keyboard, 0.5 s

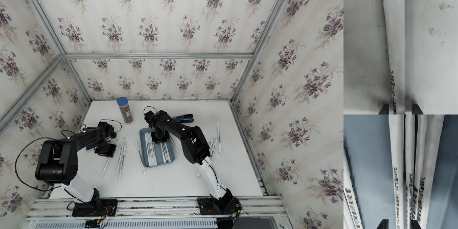R -54 826 466, 2 100 -2, 97 -1 22, 20. L -357 848 391, 0 100 0, 99 0 -15, 20. Camera 861, 1 76 65, 100 -1 0

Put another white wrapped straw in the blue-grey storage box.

R> d1 r31 w1 L> r1 x13
